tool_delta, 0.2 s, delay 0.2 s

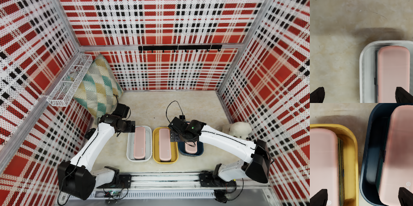R 150 733 334, 0 93 37, 100 0 0, 87. L -192 718 383, 0 94 35, 100 -1 2, 87. Camera 888, -1 77 64, 100 1 0

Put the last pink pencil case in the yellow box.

R499500494503499501501 L500500500500500500501
